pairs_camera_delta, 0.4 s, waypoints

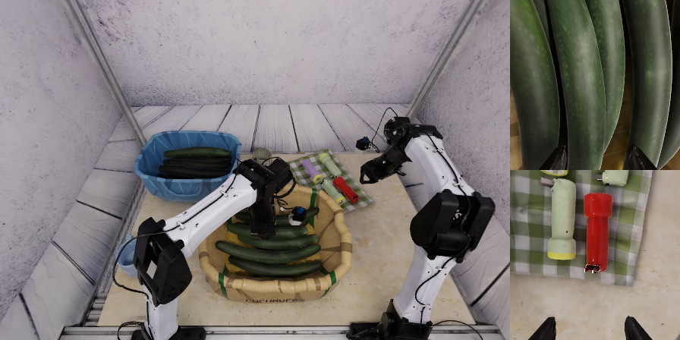R 397 27 811, -11 47 87, 89 -33 30, 48. L 31 174 689, 13 66 74, -2 75 -67, 44. Camera 803, -1 -66 -75

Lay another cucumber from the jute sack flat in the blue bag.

R: position x=+0 y=+0 z=+0 rotation rx=+0.1 ry=+0.0 rz=+0.0 grip=-1 | L: position x=+8 y=+23 z=+37 rotation rx=+0.2 ry=-0.4 rz=-0.3 grip=-1
